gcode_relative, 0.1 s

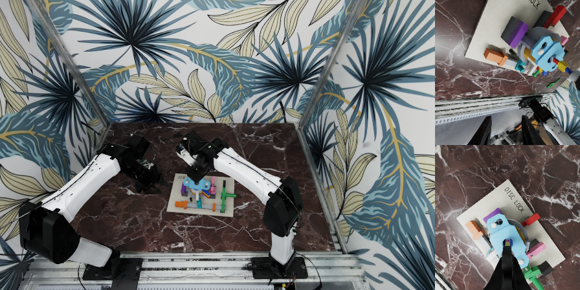R 302 10 182, 24 28 -93, 76 -65 0, 9. L 238 128 176, -9 -53 -84, 48 -76 43, 32. Camera -113 -65 890, 62 -1 -79, -1 -100 1

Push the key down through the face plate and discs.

T1 G91 G1 X-0.3 Y-0.3 Z-2.5 A0.0 B0.0 C0.0 S0.0
T2 G91 G1 X0.0 Y0.0 Z0.0 A0.0 B0.0 C0.0 S32.7
